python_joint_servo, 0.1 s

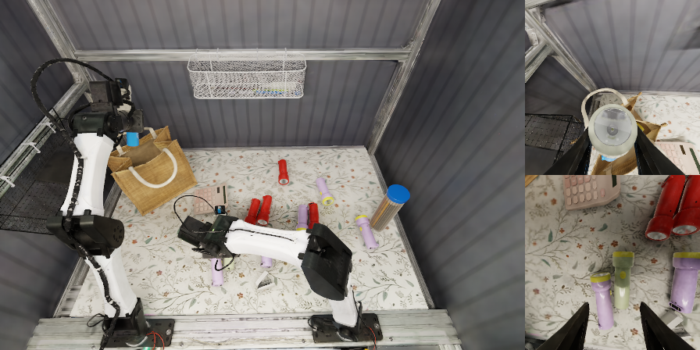R joints 66 111 91 -56 19 61, 215 62 110, 38 9 -92, 8 -99 -6, 60. L joints 1 118 140 -58 -11 5, 542 349 359, 80 22 -57, 13 -97 -19, 48. Camera -124 -66 872, 64 0 -77, -2 -100 -1
right.servo_j([1.159, 1.935, 1.588, -0.975, 0.334, 1.063])
right.gripper.move(0.060)
left.servo_j([0.022, 2.052, 2.447, -1.005, -0.198, 0.093])
left.gripper.move(0.048)

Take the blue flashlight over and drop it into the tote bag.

right.servo_j([1.156, 1.969, 1.620, -1.092, 0.326, 1.128])
right.gripper.move(0.061)
left.servo_j([0.032, 2.096, 2.408, -1.064, -0.195, 0.120])
left.gripper.move(0.004)
